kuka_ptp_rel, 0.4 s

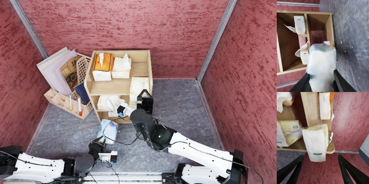R joints 61 63 54 -5 62 -77, 278 -111 354, 99 -3 -11, 11 -1 99, 92. L joints -80 62 3 38 -56 73, 176 98 126, 90 -38 -21, -19 9 -98, 41. Camera -139 -87 905, 64 1 -77, 1 -100 0

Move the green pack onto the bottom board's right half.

R: PTP_REL {A1 -2.47, A2 1.34, A3 0.34, A4 1.89, A5 -2.55, A6 -0.88}
R: GRIP(93.0)
L: GRIP(35.7)
